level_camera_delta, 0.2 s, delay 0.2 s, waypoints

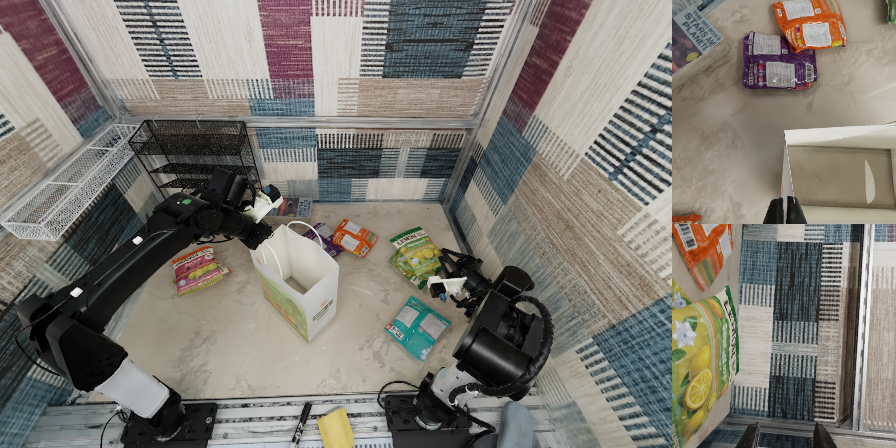R 315 626 459, -49 8 87, -5 -100 7, 29. L -170 542 466, 40 80 46, 74 2 -67, 3. Camera 807, 1 73 68, 100 -1 0

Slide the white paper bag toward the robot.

R500502500499501501501 L512495503502501495498
